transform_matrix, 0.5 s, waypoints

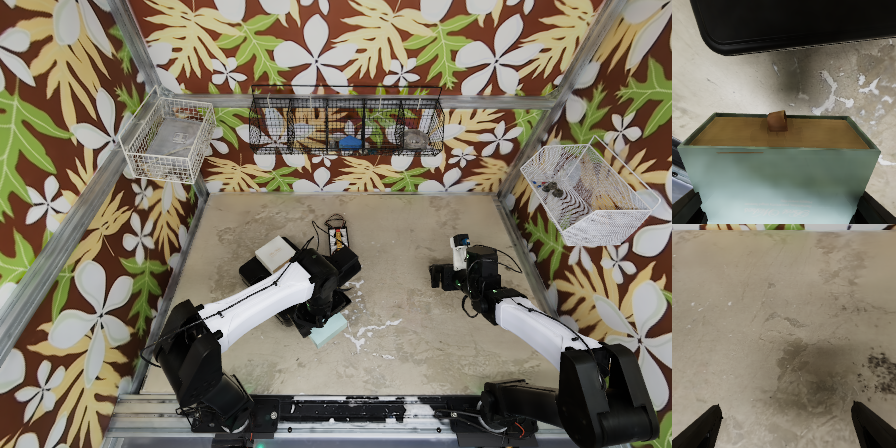R 352 -253 100, 75 10 -66, 10 -99 -5, 94. L 190 103 128, 2 0 -100, 62 -79 1, 91. Camera -117 67 883, 63 0 -78, 0 -100 0
right matrix: 0.658 0.099 0.747 0.352 0.031 -0.994 0.105 -0.253 0.753 -0.046 -0.657 0.100; gripper: 0.094
left matrix: 0.788 0.615 0.015 0.190 0.615 -0.788 -0.005 0.103 0.009 0.013 -1.000 0.128; gripper: 0.091

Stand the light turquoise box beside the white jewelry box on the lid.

right matrix: 0.658 0.099 0.746 0.353 0.031 -0.994 0.105 -0.253 0.752 -0.046 -0.658 0.100
left matrix: 0.741 0.671 -0.012 0.298 0.671 -0.741 0.007 0.150 -0.004 -0.013 -1.000 0.139; gripper: 0.089
